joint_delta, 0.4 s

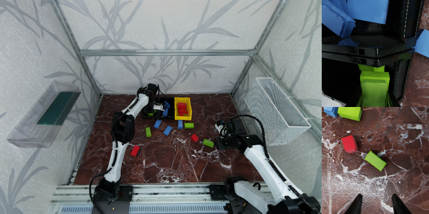R joints 7 57 44 -52 -2 -6, 229 -276 138, 41 9 -91, 21 -98 0, 41. L joints -20 137 126 -61 -5 74, 508 124 86, 30 -3 -95, -95 8 -30, 30. Camera -122 55 884, 64 0 -77, -1 -100 0

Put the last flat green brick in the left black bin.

R500500500500500500499 L508536485560485485470
